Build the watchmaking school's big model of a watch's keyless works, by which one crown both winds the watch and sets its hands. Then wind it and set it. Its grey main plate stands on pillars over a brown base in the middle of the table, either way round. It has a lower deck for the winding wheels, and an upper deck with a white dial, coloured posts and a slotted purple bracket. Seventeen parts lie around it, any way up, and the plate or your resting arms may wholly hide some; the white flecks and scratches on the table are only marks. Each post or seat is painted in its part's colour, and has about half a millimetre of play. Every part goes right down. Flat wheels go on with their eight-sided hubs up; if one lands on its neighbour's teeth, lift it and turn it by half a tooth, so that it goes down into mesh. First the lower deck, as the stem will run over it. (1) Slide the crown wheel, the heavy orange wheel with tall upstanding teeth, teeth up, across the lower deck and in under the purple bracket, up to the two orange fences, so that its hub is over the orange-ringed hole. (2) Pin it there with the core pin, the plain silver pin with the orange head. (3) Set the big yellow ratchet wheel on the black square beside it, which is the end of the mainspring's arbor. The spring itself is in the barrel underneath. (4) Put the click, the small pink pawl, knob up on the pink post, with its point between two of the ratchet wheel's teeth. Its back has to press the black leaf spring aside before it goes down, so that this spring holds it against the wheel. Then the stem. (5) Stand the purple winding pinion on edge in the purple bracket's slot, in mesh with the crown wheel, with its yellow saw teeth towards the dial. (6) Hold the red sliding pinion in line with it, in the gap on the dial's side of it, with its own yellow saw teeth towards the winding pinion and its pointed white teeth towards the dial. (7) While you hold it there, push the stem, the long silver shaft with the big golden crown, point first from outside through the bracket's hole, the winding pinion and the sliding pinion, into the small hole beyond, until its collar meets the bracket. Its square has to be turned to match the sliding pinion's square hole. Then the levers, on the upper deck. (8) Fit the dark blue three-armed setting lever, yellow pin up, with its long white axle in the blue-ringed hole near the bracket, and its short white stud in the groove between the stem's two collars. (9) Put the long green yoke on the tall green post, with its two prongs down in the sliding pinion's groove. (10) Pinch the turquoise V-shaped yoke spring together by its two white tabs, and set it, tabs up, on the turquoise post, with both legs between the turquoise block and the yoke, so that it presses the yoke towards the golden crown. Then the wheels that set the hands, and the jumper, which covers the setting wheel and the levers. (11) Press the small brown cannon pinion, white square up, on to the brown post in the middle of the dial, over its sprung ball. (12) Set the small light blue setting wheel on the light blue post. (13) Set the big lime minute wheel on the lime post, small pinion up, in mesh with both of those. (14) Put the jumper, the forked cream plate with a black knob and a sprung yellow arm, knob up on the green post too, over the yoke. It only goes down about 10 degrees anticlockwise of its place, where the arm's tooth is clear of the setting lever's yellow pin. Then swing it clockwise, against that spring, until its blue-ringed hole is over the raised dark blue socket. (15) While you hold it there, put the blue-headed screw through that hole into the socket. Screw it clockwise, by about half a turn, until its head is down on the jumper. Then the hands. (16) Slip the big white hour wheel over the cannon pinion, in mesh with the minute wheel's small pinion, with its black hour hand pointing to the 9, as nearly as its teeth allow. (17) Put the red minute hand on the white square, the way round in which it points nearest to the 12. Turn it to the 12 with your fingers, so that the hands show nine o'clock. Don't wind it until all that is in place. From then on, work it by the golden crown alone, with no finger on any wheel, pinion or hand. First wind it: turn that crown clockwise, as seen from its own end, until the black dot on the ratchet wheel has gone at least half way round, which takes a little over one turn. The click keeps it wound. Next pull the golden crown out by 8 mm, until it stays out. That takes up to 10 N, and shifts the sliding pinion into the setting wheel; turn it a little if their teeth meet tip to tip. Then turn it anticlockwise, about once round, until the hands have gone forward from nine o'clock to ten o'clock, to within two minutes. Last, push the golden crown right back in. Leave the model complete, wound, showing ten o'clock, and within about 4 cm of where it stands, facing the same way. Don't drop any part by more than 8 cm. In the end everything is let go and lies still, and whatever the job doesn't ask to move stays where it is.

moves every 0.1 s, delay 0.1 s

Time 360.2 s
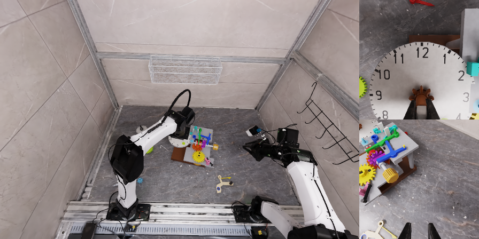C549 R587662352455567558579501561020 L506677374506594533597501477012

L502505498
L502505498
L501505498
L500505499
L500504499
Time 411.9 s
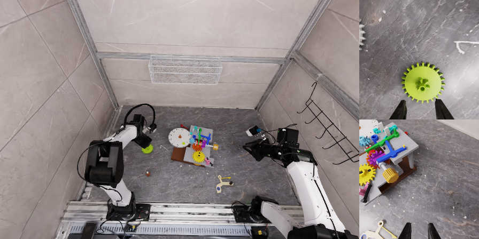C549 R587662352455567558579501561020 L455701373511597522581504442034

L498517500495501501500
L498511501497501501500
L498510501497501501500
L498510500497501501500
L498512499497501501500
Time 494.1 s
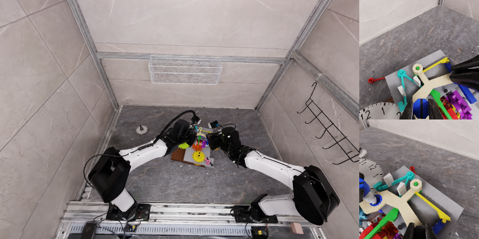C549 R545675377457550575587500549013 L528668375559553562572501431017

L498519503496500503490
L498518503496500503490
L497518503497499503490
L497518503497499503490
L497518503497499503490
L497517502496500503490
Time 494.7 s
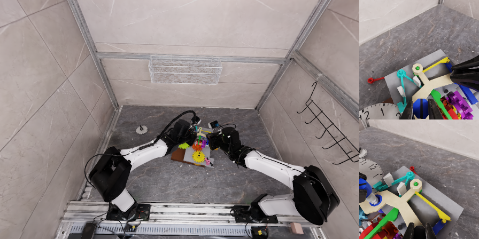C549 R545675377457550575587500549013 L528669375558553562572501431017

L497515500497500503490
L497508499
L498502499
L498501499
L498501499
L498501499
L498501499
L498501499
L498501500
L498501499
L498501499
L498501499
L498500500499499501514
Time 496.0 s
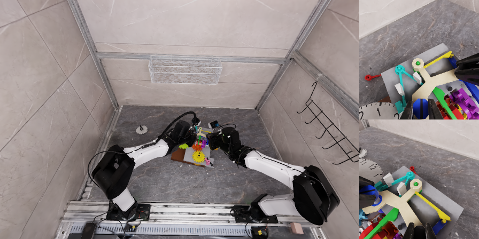C549 R545675377457550575587500549013 L528672375557555560572501430018

L498500500499499501511
L498500500499500500508
L503494500
L506491501502501497500
L506491501502501497500
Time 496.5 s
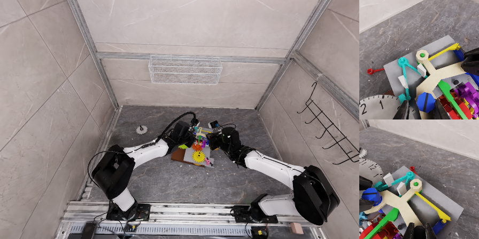C549 R545675377457550575587500549013 L525675375554559560573502432028

L505487501502501497500
L505483501502501497500
R501501500500500499514 L505479501502501497500
R501500500500500499514 L505475501502501497500
R500496500500500500511 L506476502502501497500
R501487499 L505478502503501497500
R501474499 L505482502503501497500
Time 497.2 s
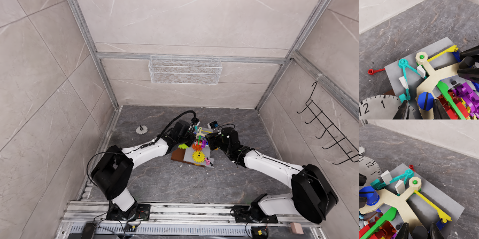C549 R545676377458552575587499549026 L526672375555559560573502431028

R501460499 L505485502502501497500
R514460492499499500500 L505486501502501498500
R526461486500498501500 L505486502502501498500
R534471480499497500500 L504487501502501498500
R539479478497496499500 L503491500
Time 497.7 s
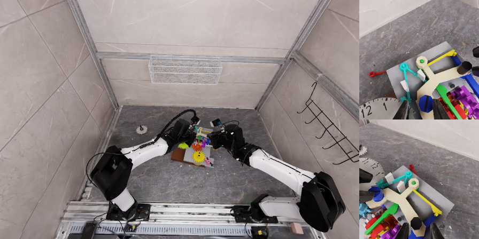C549 R551668374459553574587499549026 L526670376555557561573502432028

R537488473495494498500 L502496499
R532493473494493498500 L502499499
R531495470494492498500 L502500499497497500500
R531496469493492498500 L502500499495493501500
R521496475495493499500 L501501499495493501500
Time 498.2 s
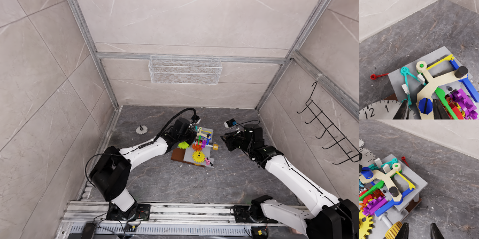C549 R568665366459560569586498552026 L527666376556557561574501432028

R519494475496492499500 L500505499494490502500
R519491476496492499500 L497510499492487503500
R522488475497493500500 L496511500490485504500
R522483477498493500500 L496512501490485504500
R516480478500492501500 L495517502489485505500
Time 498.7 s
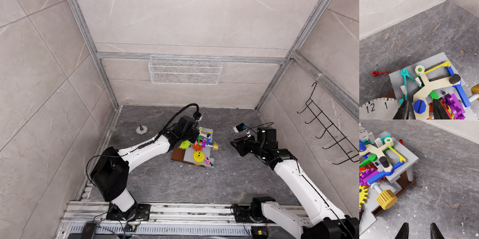C549 R578667360459566563584500554026 L528662375550559563580498440028

R514480480500492501500 L494522501488484506500
R512482480500492501500 L494523500488484507500
R510483481500493501500 L494521499489485506500
R504483485501494502500 L493521499491488506500
R502484486501494502500 L493521499492489506500
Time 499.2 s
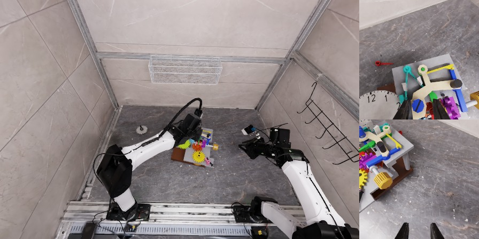C549 R585666355458569559582500558026 L528662375540566564587495451028

R502483487501495502500 L494521499492489506500
R503483489502496502500 L496520499493490505500
R499484491502496502500 L496519499493489505500
R496485492502497503500 L495519500492488506500
R495485494502497503500 L495518500492487506500
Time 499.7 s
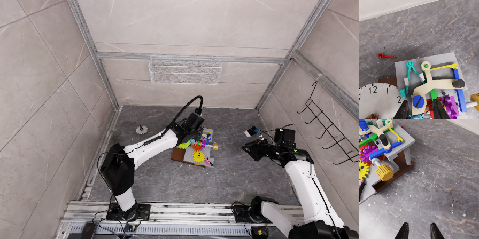C549 R587665352457570557580500560026 L528662375533570563591493459028

R496484496503498503500 L495518499491487506500
R496484496503498503500 L493520498491487507500
R496484496503499504500 L493520498491487507500
R497486497502499503500 L492521498491487508500
R497491497 L491521498491487508500
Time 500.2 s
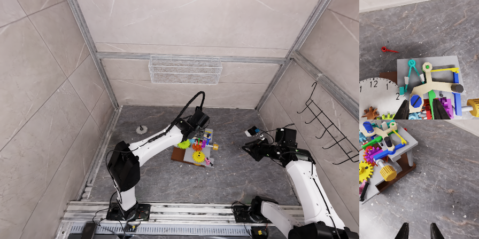C549 R587662352455568558579500561026 L529661376526575561595492470028

R498496498 L491521497491487508500
L491522497491488508500
L491522496491488508500
L492521497492488509500
L491521497492488509500
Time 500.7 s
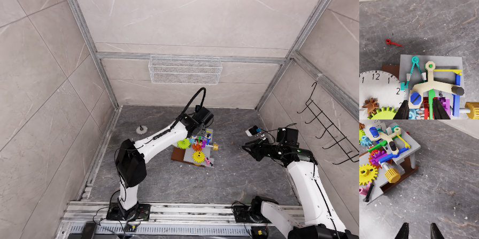C549 R586661351454568557578501562026 L529660376517580558598492482028

L491521496492489509500
L490522496492489509500
L490522496492489509500
L491521496492489509500
L490521495492489509500
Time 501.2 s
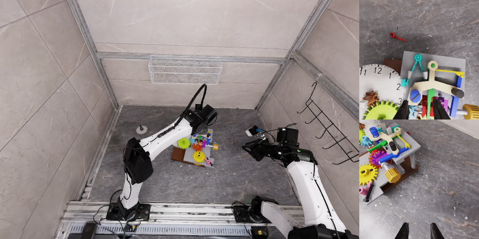C549 R586661351454568557578501562026 L530660376512583554599492491028

L489524497492489510500
L488527498493490510500
L488527499494492510500
L488526498495494509500
L490521499496495508500
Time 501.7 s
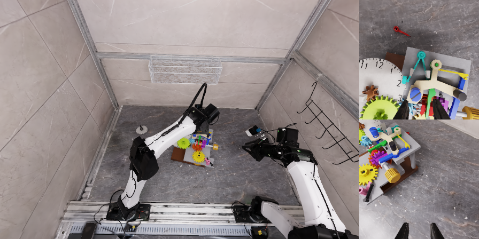C549 R586661351454568557578501562026 L529662376507586551600493498028

L491519500497495508500
L491519500497496508500
L491520500497496508500
L492519499497497507500
L493513499498498505500
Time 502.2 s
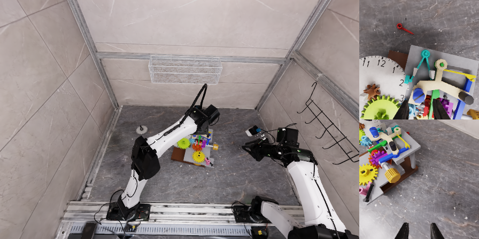C549 R586661351454568557578501562026 L528665376502587549600497501028

L495507499499499503500
L497504499
L498504499
L499503499
L500502499
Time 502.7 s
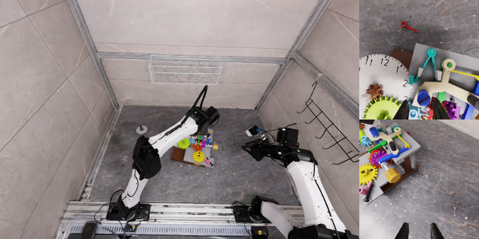C549 R586661351454568557578501562026 L527667376499587549600500502028

hold
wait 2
L502502499501504500500
L503504498501509500500
L505504498502513500500
L508494500504516497500
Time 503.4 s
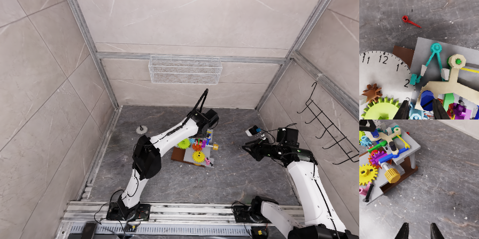C549 R586661351454567558578501562026 L526671375498588548600504498028

L508495500503512497500
L507498501501509498500
L508498500499506497500
L507500500499505497500
L507503500498504498500
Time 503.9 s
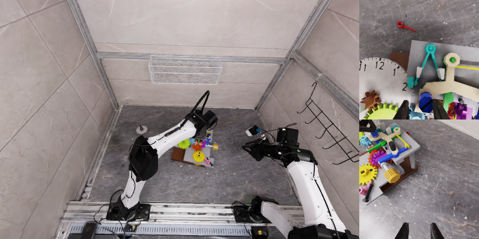C549 R586661351454568558579501562026 L527671375501587550599504490028

L506503501499503498500
L506503502499503498500
L506504502499502498500
L506504502499502498500
L506503502499502498500
L506502502499502498500
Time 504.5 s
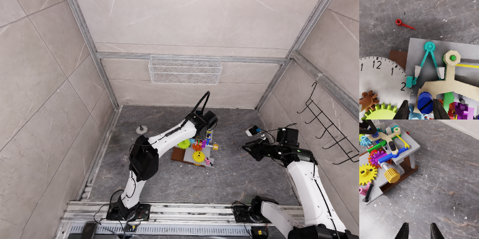C549 R586661351454568558579501562026 L527673375501587549599505490028

L506501502499502497500
L506500502500502497500
L504498503
L502498502
L500499502
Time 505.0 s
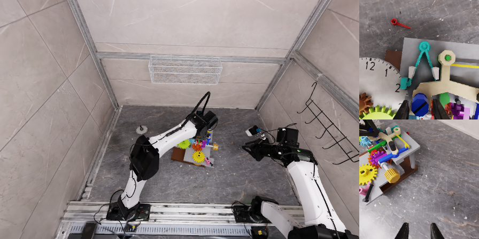C549 R586661351454568558579501562026 L529673375504588548599503488028

hold
hold
hold
L499499499500500501480
L499499499500500501480
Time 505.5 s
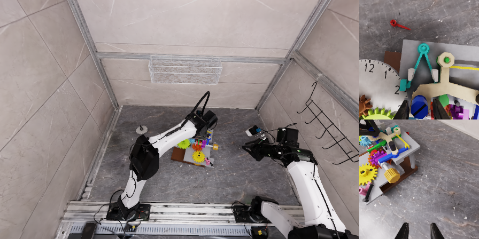C549 R586661351454568558579501562026 L528673376503587548599503488018

L501499499500500500490
L501499499500500500491
L501499499500500500491
L501499499500500500491
L501499499500500498490
L500499500501500496490
L500500500501500497490
L501502500500500497490
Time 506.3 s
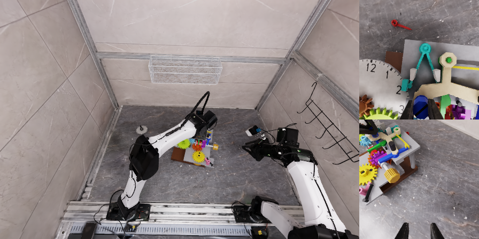C549 R586661351454568558579501562026 L528673376504587549599502488017

L501503500
L501504500
L501504500
L501504500
L501504500
L501504500
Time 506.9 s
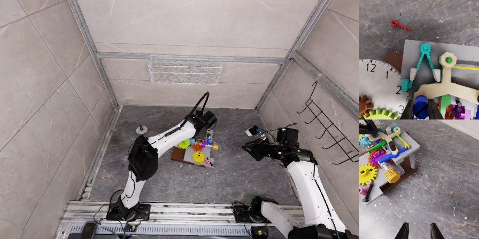C549 R586661351454568558579501562026 L528673376504587549599502488017

L501504500
L501503500
L501503500
L500503500
L500503500
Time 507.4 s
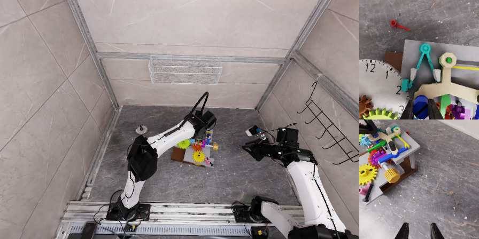C549 R586661351454568558579501562026 L528673376505587549599501488017

L500503500
L500503500
L501503500
L501503500
L500503500
L500503500
L501501500500508500490
L501499500500516500490
L501499500500522500490
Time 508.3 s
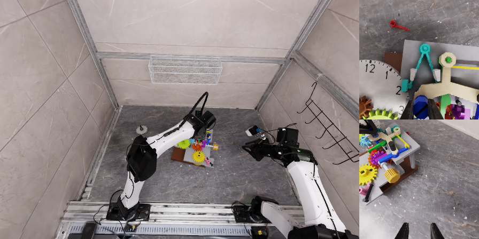C549 R586661351454568558579501562026 L528673376510587549598499481017

L502499500500526501490
L502500499500528502490
L503500499501529502490
L503500498501530502490
L503500498501530502490
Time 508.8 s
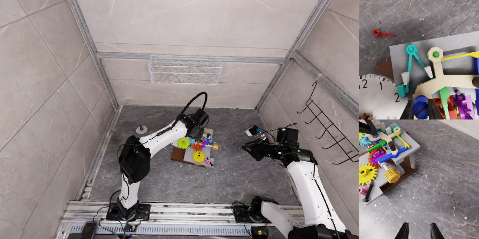C549 R586661351454568558579501562026 L528673376524587543589498454018

L503499498502530502490
L503499498502529502490
L503500498502529502490
L503499498502530502490
L503499498502530502490
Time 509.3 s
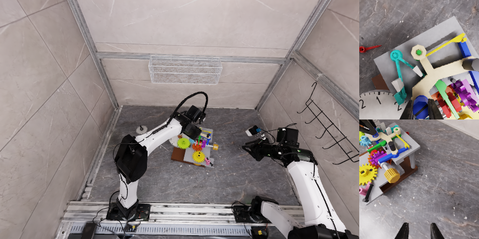C549 R586661351454568558579501562026 L527673375539587531566498425018

L503499498502530502490
L503499498502530502490
L503499498502530502490
L503499497502530502490
L503499497502530502490
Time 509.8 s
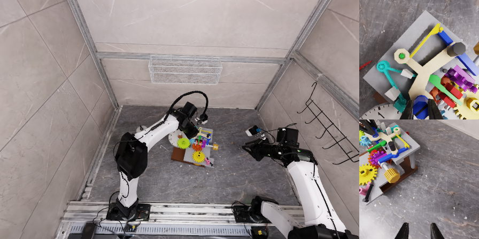C549 R586661351454568558579501562026 L527674375547586519541498409018

L503499497502530502490
L503499497502530502490
L503499497502530501490
L503499497502530501490
L502499497502530501490
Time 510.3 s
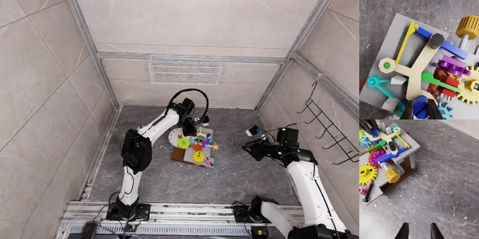C549 R586661351454568558579501562026 L527674375550587502508498400018

L501499498503530501490
L501499498503530500490
L501499498503530500490
L501499498503523500490
L501499498503515499490
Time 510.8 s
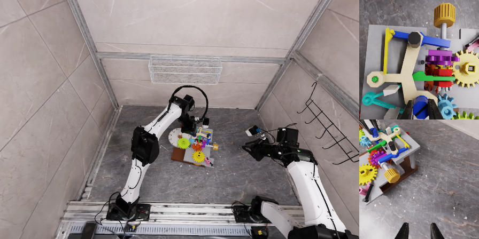C549 R586661351454568558579501562026 L527674375548587486476497403018

L501499498503509499490
L502499499502505500490
L502499499502503500490
L502499499
L502499499
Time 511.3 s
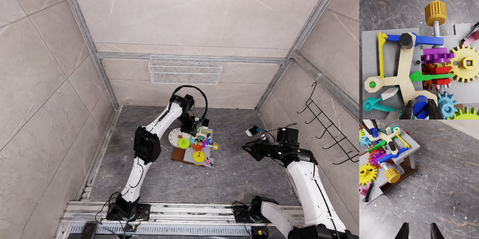C549 R586661351454568558579501562026 L527674375547587485470500405018

L502499499
L501499500
hold
hold
hold
L500499501500500500516
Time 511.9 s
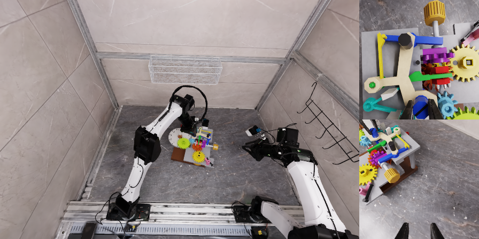C549 R586661351454568558579501562026 L527674375547587485470500405019

L500499501500500500516
L500499500500500500513
L498497498
L498496497
L498496497
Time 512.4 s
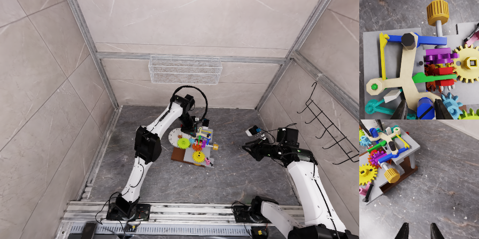C549 R586661351454568558579501562026 L527675376548587485470500405033

L496491498
L495485498
L495481498500500501500
L495485496
L494496495496500504500
L494505494495500504500
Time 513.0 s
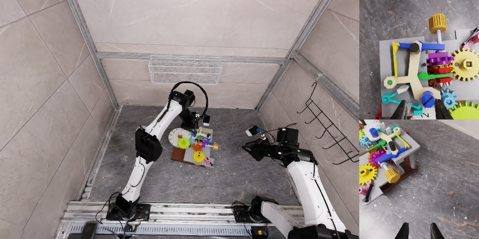C549 R586661351454568558579501562026 L528666377550586489469505405033

L495509493495492504500
L496509492495484503500
L498502496498478502500
L503485504505474498500
L505480507507472497500
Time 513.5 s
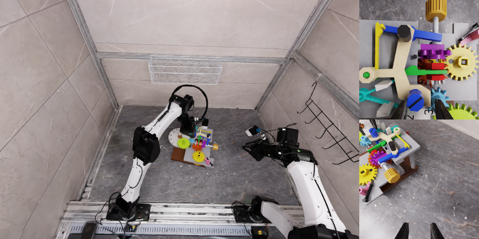C549 R586661351454568558579501562026 L525672373545588488484495401033

L504484507506471497500
L504488510505470497500
L503491510504469497500
L504490510504469497500
L503488509504469497500
